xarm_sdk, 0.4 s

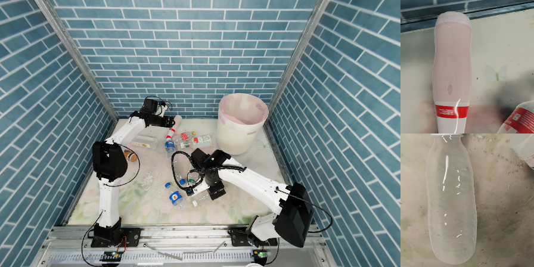R 183 -114 127, 4 0 -100, 90 44 4, 94. L 581 137 140, 58 -34 -74, -30 -93 20, 95. Camera -55 -60 797, 64 -1 -77, -1 -100 1
right.set_servo_cartesian([183.2, -113.9, 127.0, 177.8, 0.9, 116.0])
right.set_gripper_position(842)
left.set_servo_cartesian([581.2, 136.9, 140.1, 165.2, -40.0, -8.4])
left.set_gripper_position(846)

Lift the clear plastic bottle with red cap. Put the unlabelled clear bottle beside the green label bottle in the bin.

right.set_servo_cartesian([173.1, -113.1, 124.1, 180.3, 0.3, 117.2])
right.set_gripper_position(850)
left.set_servo_cartesian([589.2, 142.8, 123.4, 166.1, -39.8, -7.5])
left.set_gripper_position(850)
